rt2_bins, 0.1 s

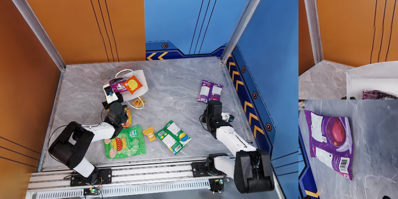R 307 -347 82, 72 -26 -65, -61 21 -76, 72. L 385 207 217, 90 43 5, 43 -90 0, 3. Camera -125 19 954, 51 -3 -86, -7 -100 -1

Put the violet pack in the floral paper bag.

0 131 127 126 129 128 129 69 128 128 128 128 128 128 255
